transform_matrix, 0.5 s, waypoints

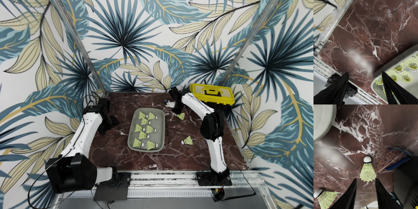R 441 -127 97, 18 -13 -98, 85 -48 22, 41. L 261 344 159, 12 11 -99, 70 -72 0, 74. Camera -43 58 798, 62 -2 -78, -1 -100 2
right matrix: 0.494 0.852 0.176 0.441 0.869 -0.476 -0.134 -0.127 -0.031 0.219 -0.975 0.097; gripper: 0.041
left matrix: 0.705 0.699 0.118 0.261 0.690 -0.715 0.113 0.344 0.164 0.001 -0.987 0.159; gripper: 0.074

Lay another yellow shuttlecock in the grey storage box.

right matrix: 0.498 0.845 0.197 0.459 0.867 -0.481 -0.129 -0.131 -0.014 0.235 -0.972 0.090; gripper: 0.042
left matrix: 0.705 0.699 0.116 0.261 0.690 -0.715 0.113 0.344 0.162 0.000 -0.987 0.159
